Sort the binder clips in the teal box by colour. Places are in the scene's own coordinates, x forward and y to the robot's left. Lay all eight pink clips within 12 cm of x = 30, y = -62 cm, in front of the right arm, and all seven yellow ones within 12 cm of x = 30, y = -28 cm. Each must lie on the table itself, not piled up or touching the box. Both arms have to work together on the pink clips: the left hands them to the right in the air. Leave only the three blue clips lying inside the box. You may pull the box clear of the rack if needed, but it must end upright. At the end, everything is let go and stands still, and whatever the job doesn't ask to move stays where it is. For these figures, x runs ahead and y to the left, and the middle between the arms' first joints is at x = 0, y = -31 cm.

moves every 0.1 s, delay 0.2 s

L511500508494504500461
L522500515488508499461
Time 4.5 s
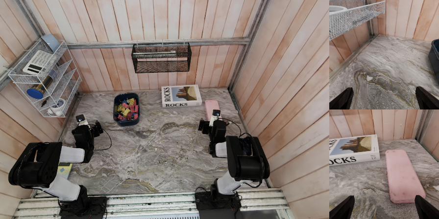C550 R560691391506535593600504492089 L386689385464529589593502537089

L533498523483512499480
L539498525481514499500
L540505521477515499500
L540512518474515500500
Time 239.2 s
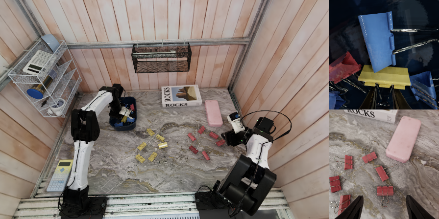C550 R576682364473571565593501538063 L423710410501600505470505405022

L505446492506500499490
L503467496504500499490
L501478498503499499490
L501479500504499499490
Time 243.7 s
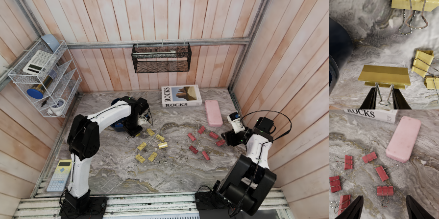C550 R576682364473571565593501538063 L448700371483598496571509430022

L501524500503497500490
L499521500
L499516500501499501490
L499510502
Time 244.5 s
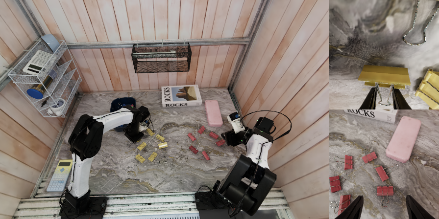C550 R576682364473571565593501538063 L448712368483599496575510434022

L498501499500499502515
L498483500500499502512
L499464502
L493449518503506499500
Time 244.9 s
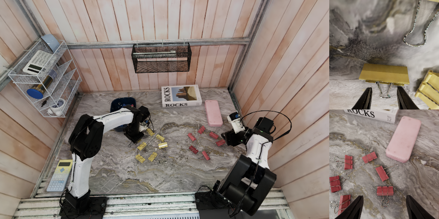C550 R576682364473571565593501538063 L448712368483599496575510435035

L486442533507512497500
L478452538508515496496
L471460540508515497500
L473466540508515497500
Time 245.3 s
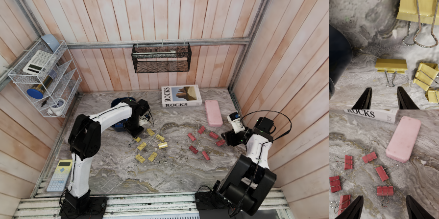C550 R576682364473571565593501538063 L449702375485599500572511432035

L484472529507513497500
L486478532509516496500
L485485535510519495500
L488486533511517494500
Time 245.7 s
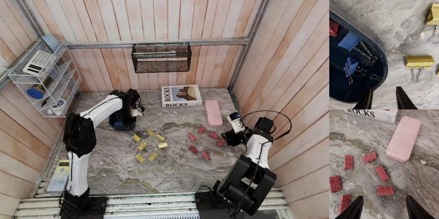C550 R576682364473571565593501538063 L440695385489599506565512425032

L487486540512518493500
L488487541513518492500
L490488542512519492500
L494488533511514493500
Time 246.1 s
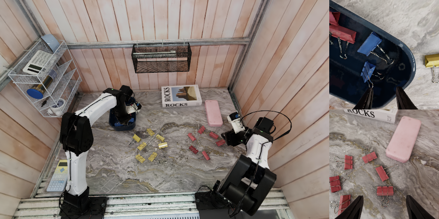C550 R576682364473571565593501538063 L434695393493599513554515417032

L497490531510513494500
L499493528508512494500
L499494527508511495500
L499494526507510495500
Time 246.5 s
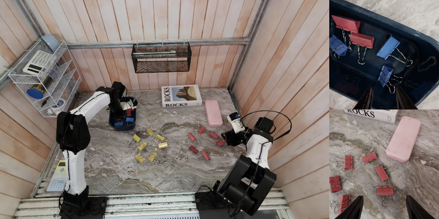C550 R576682364473571565593501538063 L430694401499598521546519413032

L497493523507508495500
L499492522507507495500
L499492519507507496500
L500492519506506496500
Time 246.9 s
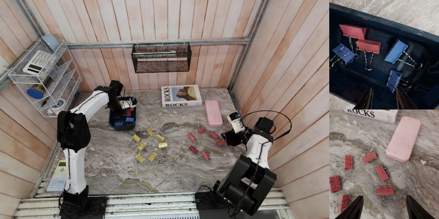C550 R576682364473571565593501538063 L428695406504597523540520410032

L500492519506506496500
L500492519506505496500
L500492515505504497500
L501491512505503497500
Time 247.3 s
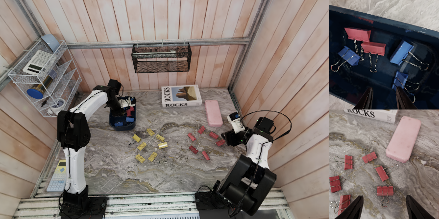C550 R576682364473571565593501538063 L428695409506597525536521409032

L502491511505503497500
L502491510505502497500
L502491510504502497500
L501491509504502497500
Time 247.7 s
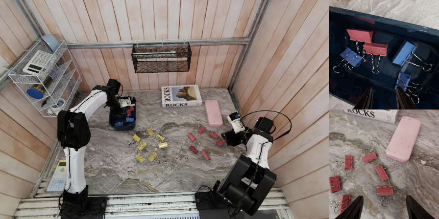C550 R576682364473571565593501538063 L427695410507596526535522409032

L501492508504501498500
L501495506503501499500
L501496503
L501497502
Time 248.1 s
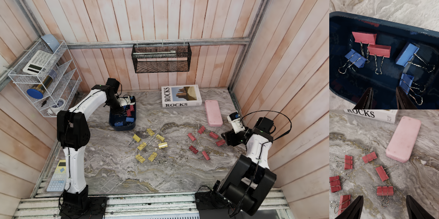C550 R576682364473571565593501538063 L427694412509596528534523409032

L501497501
L500497501
L500498500
hold
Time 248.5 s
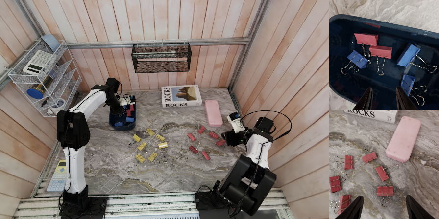C550 R576682364473571565593501538063 L428693412509595529534524409032

hold
L499506505496499496500
L497513510493499492500
L495523513489499489500
L493535507484499488500
L497541500483500489500
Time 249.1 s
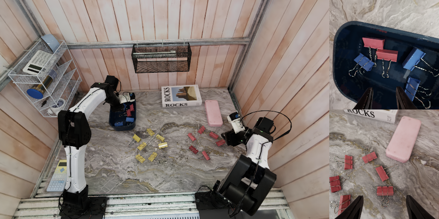C550 R576682364473571565593501538063 L428692417514594530535524410032

L503538496485500491500
L506528491488501494500
L507521491492501496500
L507518492494501498500
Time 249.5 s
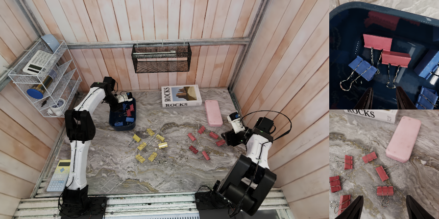C550 R576682364473571565593501538063 L425702422523595521539511409032

L505516492495501498500
L504516493495500499500
L504516492495500499500
L503516492495500500500
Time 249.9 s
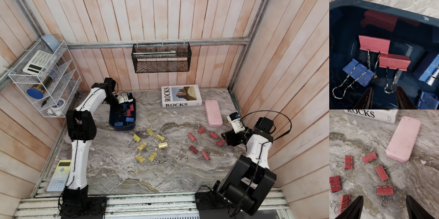C550 R576682364473571565593501538063 L425704422525595519539509408032

L503516492495501500500
L503516492495501500500
L504519492495501500500
L505518493496500500500
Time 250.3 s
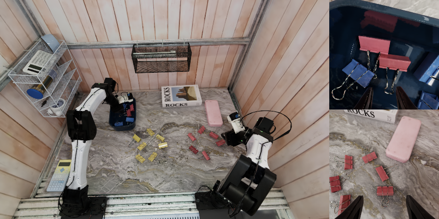C550 R576682364473571565593501538063 L426705422525595519539508408032

L504512496
L503507501
L503506504
L502506503
